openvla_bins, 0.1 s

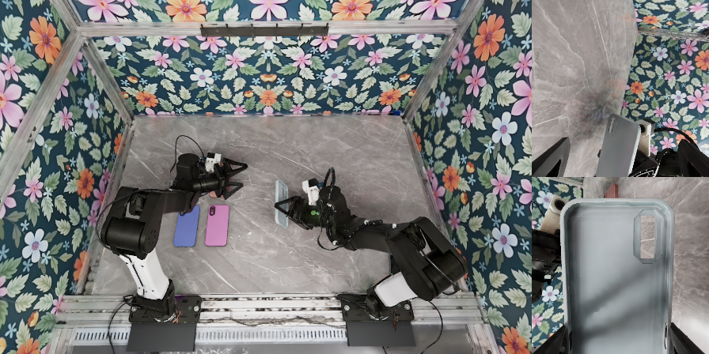R 58 105 952, -82 -9 57, 48 45 76, 74. L -81 -3 992, 89 -18 42, 21 -65 -73, 94. Camera 970, -1 -51 -86

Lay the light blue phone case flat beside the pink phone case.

125 125 130 125 125 133 156 129 127 128 129 132 129 255
